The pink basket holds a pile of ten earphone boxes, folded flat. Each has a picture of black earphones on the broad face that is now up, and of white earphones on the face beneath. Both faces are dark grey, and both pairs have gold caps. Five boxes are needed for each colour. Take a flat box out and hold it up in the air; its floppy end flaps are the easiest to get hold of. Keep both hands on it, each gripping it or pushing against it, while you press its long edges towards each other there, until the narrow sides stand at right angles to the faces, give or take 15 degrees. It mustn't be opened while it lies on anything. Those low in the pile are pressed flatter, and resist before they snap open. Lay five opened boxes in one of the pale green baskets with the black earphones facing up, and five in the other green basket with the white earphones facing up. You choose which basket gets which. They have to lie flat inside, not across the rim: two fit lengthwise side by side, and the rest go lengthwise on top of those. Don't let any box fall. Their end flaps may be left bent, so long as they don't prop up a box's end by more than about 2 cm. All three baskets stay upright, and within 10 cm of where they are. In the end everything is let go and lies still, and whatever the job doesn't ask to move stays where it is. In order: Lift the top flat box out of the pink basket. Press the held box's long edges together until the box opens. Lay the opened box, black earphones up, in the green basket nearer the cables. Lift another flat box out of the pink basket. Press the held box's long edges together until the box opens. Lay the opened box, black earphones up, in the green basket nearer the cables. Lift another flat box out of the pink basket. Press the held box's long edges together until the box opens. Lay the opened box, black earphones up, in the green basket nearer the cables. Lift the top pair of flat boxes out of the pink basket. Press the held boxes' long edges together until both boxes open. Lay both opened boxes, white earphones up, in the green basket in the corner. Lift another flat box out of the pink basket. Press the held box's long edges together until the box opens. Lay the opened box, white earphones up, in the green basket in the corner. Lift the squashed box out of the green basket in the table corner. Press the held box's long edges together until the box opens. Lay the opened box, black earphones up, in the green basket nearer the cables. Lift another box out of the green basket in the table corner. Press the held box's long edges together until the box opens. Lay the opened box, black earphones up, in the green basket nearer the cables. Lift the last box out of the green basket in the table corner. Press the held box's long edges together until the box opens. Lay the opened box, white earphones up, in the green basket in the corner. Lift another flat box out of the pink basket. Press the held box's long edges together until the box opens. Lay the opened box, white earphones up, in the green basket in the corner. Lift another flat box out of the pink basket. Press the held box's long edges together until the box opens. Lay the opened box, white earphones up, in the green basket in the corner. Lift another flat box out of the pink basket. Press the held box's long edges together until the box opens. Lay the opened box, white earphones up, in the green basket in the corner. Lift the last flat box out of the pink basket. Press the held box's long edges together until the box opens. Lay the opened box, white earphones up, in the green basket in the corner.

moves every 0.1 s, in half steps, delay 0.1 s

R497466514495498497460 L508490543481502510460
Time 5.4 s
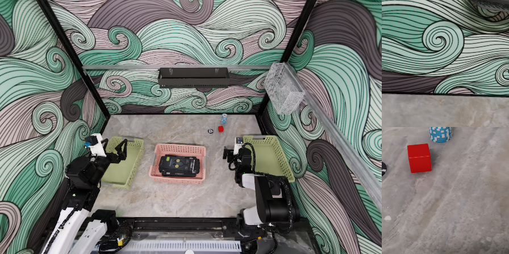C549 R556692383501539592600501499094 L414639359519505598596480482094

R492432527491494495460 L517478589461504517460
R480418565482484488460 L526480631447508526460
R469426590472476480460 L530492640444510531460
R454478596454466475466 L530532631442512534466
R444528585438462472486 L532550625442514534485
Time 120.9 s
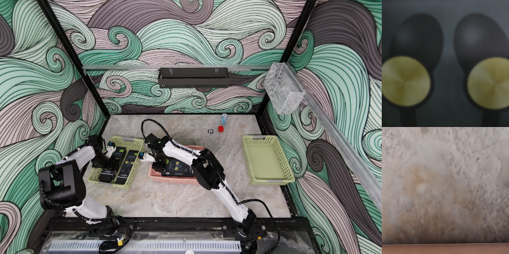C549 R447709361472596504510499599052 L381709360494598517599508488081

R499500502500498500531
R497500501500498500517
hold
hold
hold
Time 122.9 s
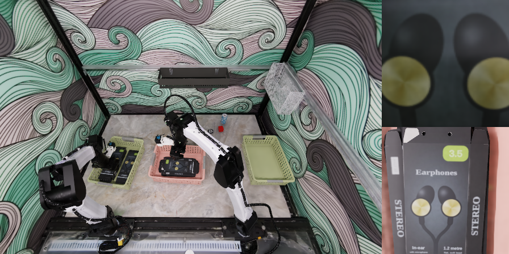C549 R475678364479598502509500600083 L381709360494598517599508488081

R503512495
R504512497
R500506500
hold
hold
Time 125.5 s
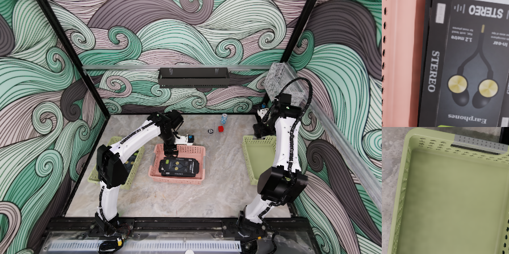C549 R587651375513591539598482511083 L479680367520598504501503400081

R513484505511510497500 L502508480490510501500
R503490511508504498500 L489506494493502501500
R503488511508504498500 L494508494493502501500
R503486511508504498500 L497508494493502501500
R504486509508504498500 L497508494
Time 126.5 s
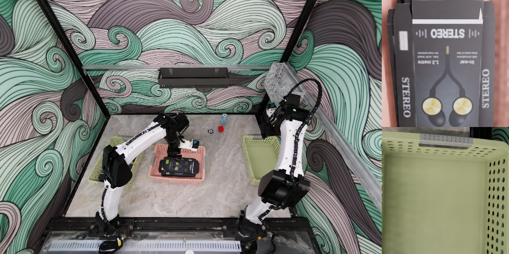C549 R591649374518589542598480502083 L482681362519598497492498400081

hold
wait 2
L549530495501500494500
L596560491502502488500
L630588488502502483500
L648602481502500480500
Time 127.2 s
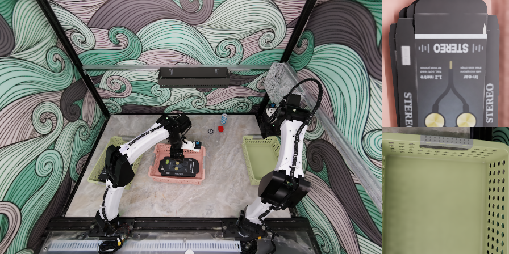C549 R591648374517589542598480502083 L488685362521598497491499400081

L620602486502498483500
L591594497503494486500
L555576503503492490500
L535564508505492491500
L520546504504494493500
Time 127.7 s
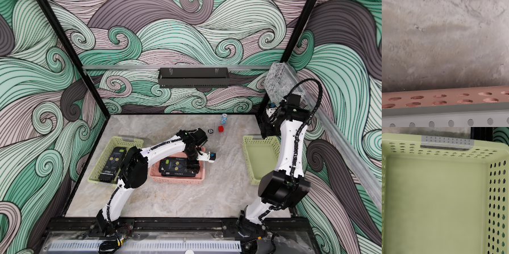C549 R591648374517589543598480502083 L506704359527596496489499401081

L512536502503496495500
L509526505503496495500
L504524500
L502522496
L505514496
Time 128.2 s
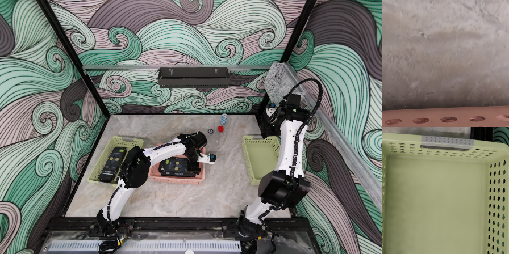C549 R591648374517589543598480502083 L507710359528596497490500401081

L506506497
L505506496
L503506495
L503506495
L502504496
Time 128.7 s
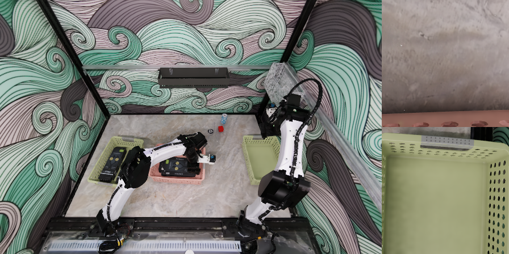C549 R591648374517589543598480502083 L507711359529596498490500400081

hold
L503496499
L502496501
L500496500
L501494498
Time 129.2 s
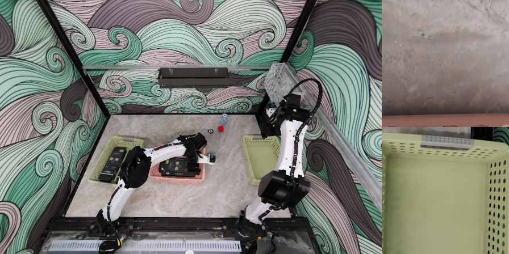C549 R591648374517589542598480502083 L507712359529596498492500400081

L500496500
L500494500
L501494498
L501496498
L501494498
L500494500
L500494500
L500494500
L500494500
L500494500
L500494500
L500494500
L502494501
L502494501
L502494501
L502494501
L502494501
L502496501
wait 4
L500504500
L500506500
L500506500
L499506497
L498506499
L498506499
L498506499
L498506499
L498506499
L498506499
L498506499
L500504500
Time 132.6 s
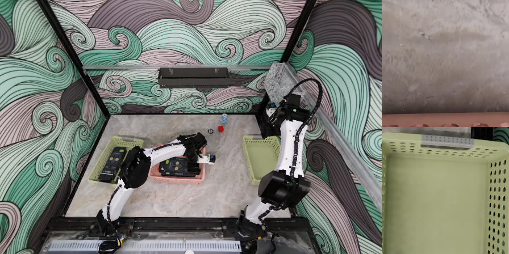C549 R591648374517589542598480502083 L507711359529596498492500400081

hold
hold
L502502501500500500473
L500502500500500500473
L500504500499500502485
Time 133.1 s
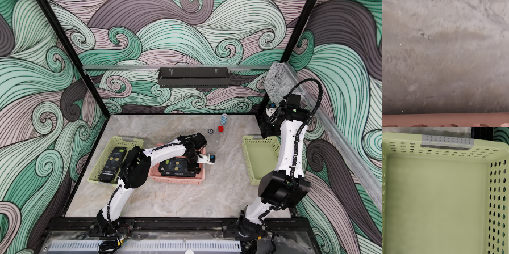C549 R591648374517589542598480502083 L507711359529596498492500400063

hold
hold
hold
L500502500499500502506
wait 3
L502504501
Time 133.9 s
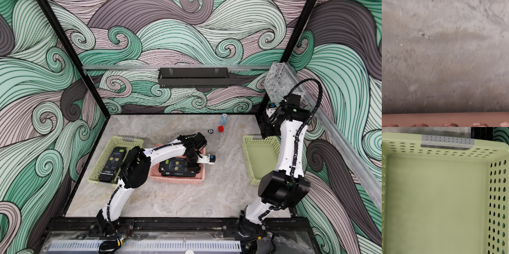C549 R591648374517589542598480502083 L507711359529596498492500400058

L500506500
L500508500
L500508500
L500508500
L500506500
hold
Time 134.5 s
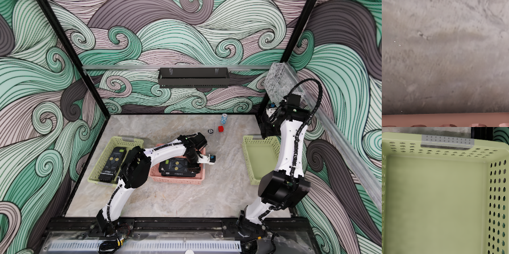C549 R591648374517589542598480502083 L507711359529596498492500400058

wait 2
L500496504
L501492510
L506490515
L508492518
L508498518
L506502515
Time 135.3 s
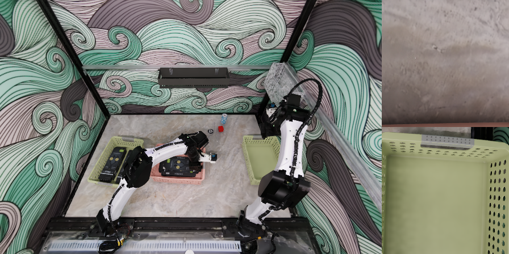C549 R591648374517589542598480502083 L510710361530595498492501400058

L500504509
L499500506
L497498505
L497496505
L497496505
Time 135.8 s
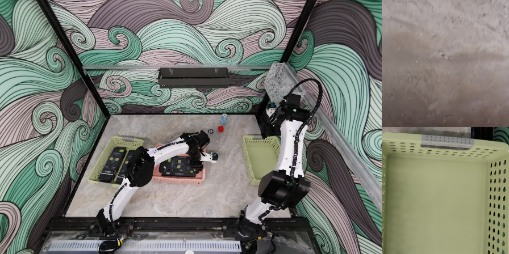C549 R591648374517589542598480502083 L510711362528596497492500400058

L497496505
L497496505
L498496504
L498496504
L498496504
L498496504
L501496503
hold
